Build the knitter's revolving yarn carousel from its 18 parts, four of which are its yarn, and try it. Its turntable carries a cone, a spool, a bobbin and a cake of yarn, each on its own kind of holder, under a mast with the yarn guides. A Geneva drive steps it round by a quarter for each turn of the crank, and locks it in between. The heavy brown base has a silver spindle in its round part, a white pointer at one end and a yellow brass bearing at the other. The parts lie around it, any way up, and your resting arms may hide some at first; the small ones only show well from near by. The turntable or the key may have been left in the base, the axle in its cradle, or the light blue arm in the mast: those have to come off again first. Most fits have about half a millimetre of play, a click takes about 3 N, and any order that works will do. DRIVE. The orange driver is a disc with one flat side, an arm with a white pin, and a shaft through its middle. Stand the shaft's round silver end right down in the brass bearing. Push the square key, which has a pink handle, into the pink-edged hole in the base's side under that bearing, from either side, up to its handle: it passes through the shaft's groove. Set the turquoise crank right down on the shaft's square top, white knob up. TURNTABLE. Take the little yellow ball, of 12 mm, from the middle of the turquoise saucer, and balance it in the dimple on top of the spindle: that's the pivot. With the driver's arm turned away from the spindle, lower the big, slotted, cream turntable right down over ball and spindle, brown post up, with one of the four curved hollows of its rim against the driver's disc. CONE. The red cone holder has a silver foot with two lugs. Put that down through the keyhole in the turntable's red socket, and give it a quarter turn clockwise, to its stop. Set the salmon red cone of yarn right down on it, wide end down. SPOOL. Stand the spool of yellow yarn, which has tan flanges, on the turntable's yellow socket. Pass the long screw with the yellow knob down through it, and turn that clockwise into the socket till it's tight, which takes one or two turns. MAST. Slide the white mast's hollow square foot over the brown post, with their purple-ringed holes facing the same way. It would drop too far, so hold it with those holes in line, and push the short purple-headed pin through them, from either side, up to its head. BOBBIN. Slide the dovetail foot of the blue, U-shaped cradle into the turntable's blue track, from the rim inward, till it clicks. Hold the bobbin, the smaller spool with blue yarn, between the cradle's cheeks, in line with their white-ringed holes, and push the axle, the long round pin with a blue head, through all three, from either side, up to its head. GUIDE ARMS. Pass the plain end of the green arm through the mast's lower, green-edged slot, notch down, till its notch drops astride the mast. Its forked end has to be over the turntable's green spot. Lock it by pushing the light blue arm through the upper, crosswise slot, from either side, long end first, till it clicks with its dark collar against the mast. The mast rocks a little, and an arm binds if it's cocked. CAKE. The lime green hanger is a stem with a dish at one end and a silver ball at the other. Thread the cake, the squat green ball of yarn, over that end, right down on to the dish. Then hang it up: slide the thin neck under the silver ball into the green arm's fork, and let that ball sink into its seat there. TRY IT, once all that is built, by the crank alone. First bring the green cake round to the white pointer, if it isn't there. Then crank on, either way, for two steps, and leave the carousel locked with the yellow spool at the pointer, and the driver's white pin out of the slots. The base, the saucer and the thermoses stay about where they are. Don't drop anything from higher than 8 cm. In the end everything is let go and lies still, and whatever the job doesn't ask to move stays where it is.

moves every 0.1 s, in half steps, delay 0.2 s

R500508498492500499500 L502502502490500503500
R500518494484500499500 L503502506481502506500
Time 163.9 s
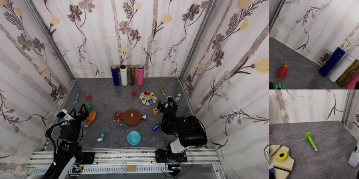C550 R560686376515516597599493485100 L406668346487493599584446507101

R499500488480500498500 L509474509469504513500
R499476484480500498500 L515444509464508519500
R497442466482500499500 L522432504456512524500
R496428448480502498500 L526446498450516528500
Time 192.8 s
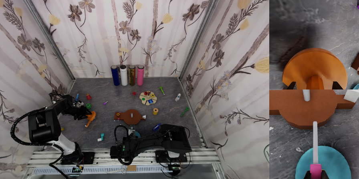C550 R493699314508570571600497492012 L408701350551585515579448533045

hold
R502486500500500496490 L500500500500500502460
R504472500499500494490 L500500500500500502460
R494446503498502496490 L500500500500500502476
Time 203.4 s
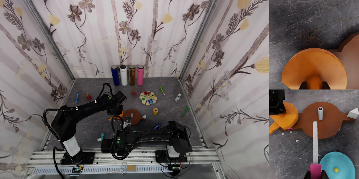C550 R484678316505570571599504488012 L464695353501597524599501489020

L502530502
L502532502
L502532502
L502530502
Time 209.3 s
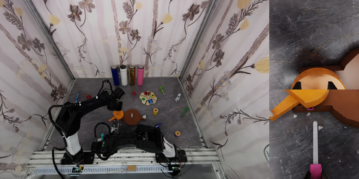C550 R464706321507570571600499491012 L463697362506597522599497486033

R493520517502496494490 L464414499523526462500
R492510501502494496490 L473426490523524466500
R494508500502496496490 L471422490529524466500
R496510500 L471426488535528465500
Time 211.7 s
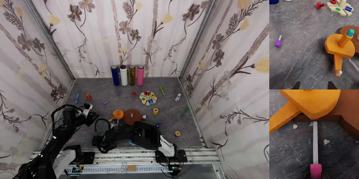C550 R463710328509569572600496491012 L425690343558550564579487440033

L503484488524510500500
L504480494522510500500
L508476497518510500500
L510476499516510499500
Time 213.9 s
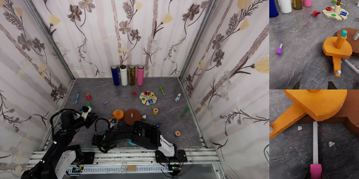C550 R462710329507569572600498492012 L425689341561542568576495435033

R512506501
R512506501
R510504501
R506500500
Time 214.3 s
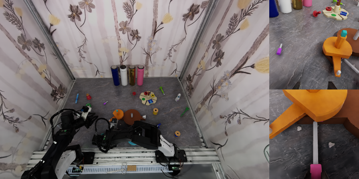C550 R462711329507569572600497492012 L425689341561542568576495435033

hold
R498496498
R498494498
R498492500
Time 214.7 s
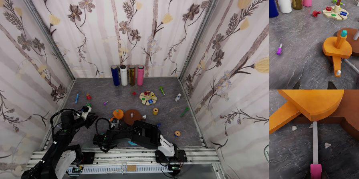C550 R464712330509569571600496492012 L425689341561542568576495435034

R498492500
R498492500
R498494500
R498494500
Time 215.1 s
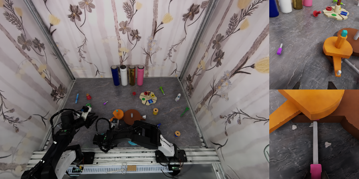C550 R463712329508570571600496492012 L425689341560542568576495435034

R500498500
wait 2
R499500492
R499498486
R499498484
R500498494
R500498502
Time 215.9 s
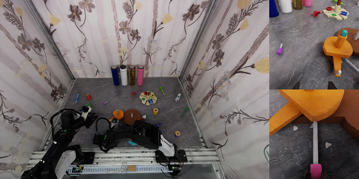C550 R463711329508570571600497492012 L425689341560542568576495435034

R501498510
R501498512
R503498508
R501500506
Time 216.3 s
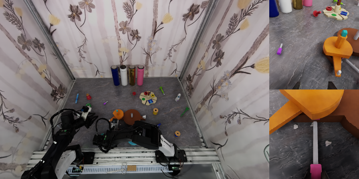C550 R463711329508570571600497492012 L425689341560542568576495435034

hold
hold
hold
hold
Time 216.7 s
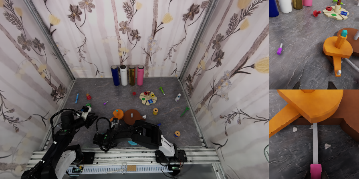C550 R463711330508570571600497492012 L425689341560542568576495435034

hold
R500502504
R500502506
R501502506
R501502506
R502502504
R502500504
R500500506
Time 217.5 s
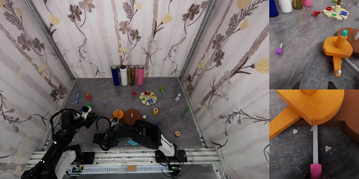C550 R464711331508570571600497492012 L425689341560542568576495435034

R500500506
R499500508
R499498510
R499498514
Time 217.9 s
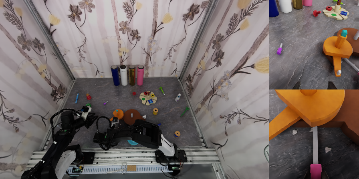C550 R464711331508570571600497492012 L425689341560542568576495435034

R499500516
R499500518
R499500516
R499500514
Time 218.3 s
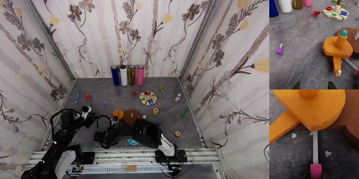C550 R464711333508570571600497492012 L425689341560542568576495435034

R499500512
R499500510
R499498508
R500498506
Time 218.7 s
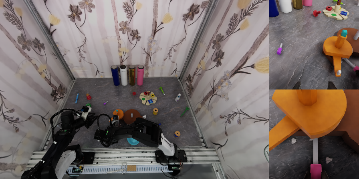C550 R464711335508570571600496492012 L425689341560542568576495435034

R500498506
R500498506
R499498508
R499498508
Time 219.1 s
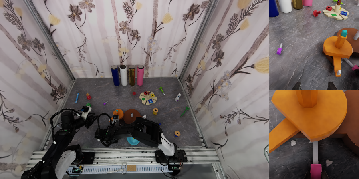C550 R464711336508570571600496492012 L425689341560542568576495435034

R500498506
R500498506
R500498504
R500498504
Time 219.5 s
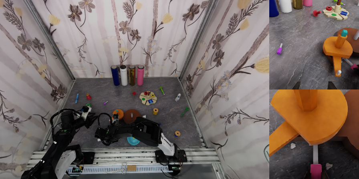C550 R464711337508570571600496492012 L425689341560542568576495435034

hold
hold
hold
hold
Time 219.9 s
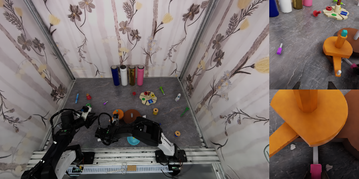C550 R464711337508570571600496492012 L425689341560542568576495435034

R498498504
R497498508
R497498510
R499498510
R499498508
R498498506
R498498504
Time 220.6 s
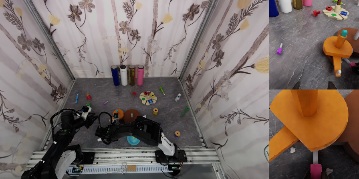C550 R464711339508570571600497492012 L425689341560542568576495435034

R498498504
R498498506
R498498506
R498498506
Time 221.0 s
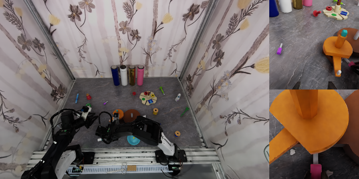C550 R464711339508570571600496492012 L425689341560542568576495435034

R498498506
R498498506
R497498508
R497500508
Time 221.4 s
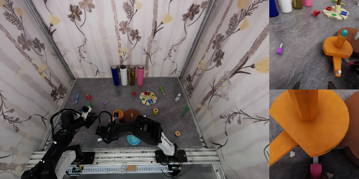C550 R465711340508570571600496492012 L425689341560542568576495435034

R497498510
R497498512
R497498514
R499500516
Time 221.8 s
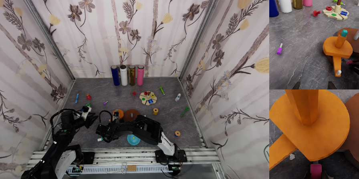C550 R465711341508570571600496492012 L425689341560542568576495435034

R499500518
R499500516
R499500512
R497500510
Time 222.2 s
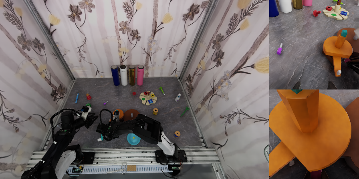C550 R465711343508570571600497492012 L425689341560542568576495435034

R497500508
R497500510
R499500512
R499500512
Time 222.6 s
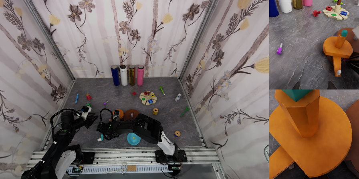C550 R465711344508570571600497492012 L425689341560542568576495435034

R499500514502502500490
R497500508
R496500504
R496500502
R496500502
R496500502
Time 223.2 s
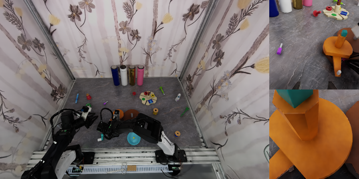C550 R465711345508571570600497492012 L425689341560542568576495435034

R496500502
hold
R496500502
R498500502
R498500504
R498500504
R498500504
R498500504
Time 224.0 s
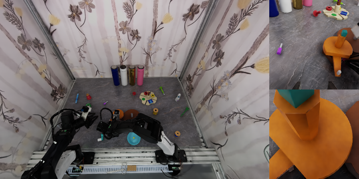C550 R465711345508571570600496492012 L425689341560542568576495435034

R498500504
hold
R500500502502500500515
R502498502500502500515
R502498502500500500513
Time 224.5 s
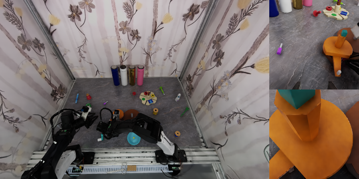C550 R465711345509570571600496491013 L425689341560542568576495435034

R502504496
R505502482492498497500
R507498468488496495500
R504488452480486494500
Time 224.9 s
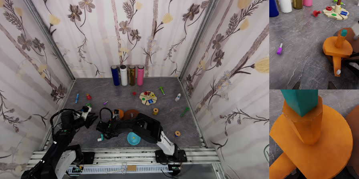C550 R464710346509569572600497491026 L425689341560542568576495435034

R497478436472476494500
R499476436464466495500
R505480440458456497500
R512494447456450496500
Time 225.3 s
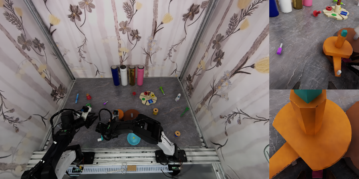C550 R464709342507571570600495495026 L425689341560542568576495435034

R514508447456444496500
R508512451460442499500
R502508448462438503500
R497500446465436507500
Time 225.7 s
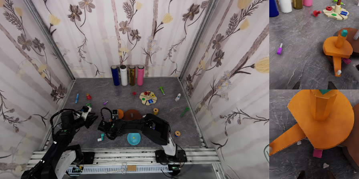C550 R465706337496581559599494516026 L425689341560542568576495435034

R495494445469434511500
R493490445473434514500
R493488443477434516500
R489486443480432520500
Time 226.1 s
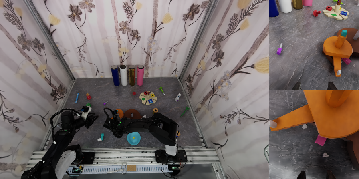C550 R467706334482587546592497540026 L425689341560542568576495435034

R485486443482432523500
R476486448486432525500
R466488451490432527500
R460492454494430530500
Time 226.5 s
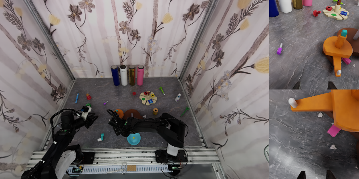C550 R467704329467588534578505562026 L425689341560542568576495435034

R455492456498430530500
R453492460499432532500
R453492460501434532500
R457498460503436532500
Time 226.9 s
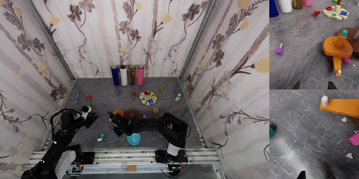C550 R464705327453585524559510580026 L425689341560542568576495435034

R463504459503436530500
R469508459506438529500
R471504459505438531500
R473496458509438533500
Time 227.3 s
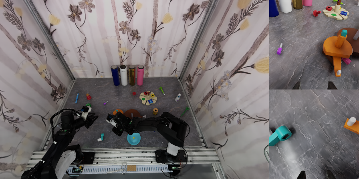C550 R459705326439578515537511592026 L425689341560542568576495435034

R475494458511438533500
R480490456513438535500
R482488454515438535500
R486488455517440538500
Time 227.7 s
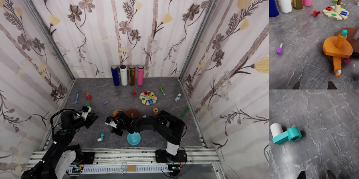C550 R456706325429570506516507599026 L425689341560542568576495435034

R486486453519440538500
R484490452513448533500
R484492454508456527500
R486496455504464520500
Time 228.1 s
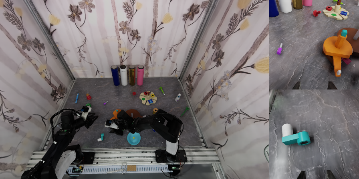C550 R453705323421561498495497600026 L425689341560542568576495435034

R488498455500468518500
R488498457501470516500
R488498457499472516500
R491496459497474514500
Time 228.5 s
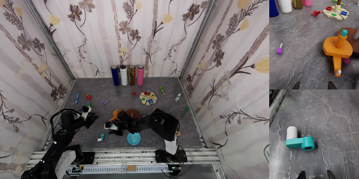C550 R451706322418556494486491599026 L425689341560542568576495435034

R493490459497476514500
R495488461495480512500
R497486464495480512500
R499490462493480509500
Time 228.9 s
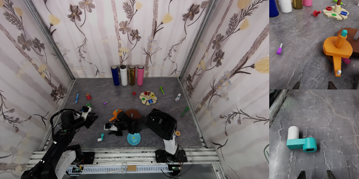C550 R450708322417555492483489598026 L425689341560542568576495435034

R501492464493480509500
R503494466493482507500
R504498470494486505500
R506502476494490501500
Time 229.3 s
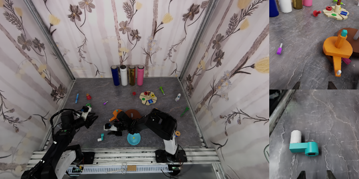C550 R449706321415552489480488597026 L425689341560542568576495435034

R505502484494494500500
R503502492
hold
hold
